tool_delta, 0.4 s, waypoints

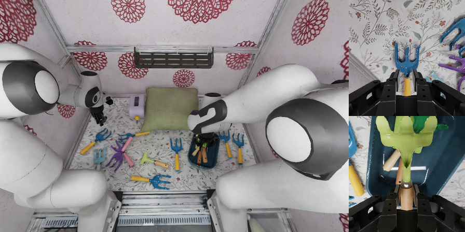R 175 758 384, 0 95 -31, 100 -1 -2, 22. L -447 740 546, -17 97 -15, 82 5 -56, 23. Camera 868, 1 78 63, 100 -1 0

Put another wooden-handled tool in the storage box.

R514503547500497496478 L500500500500500500499
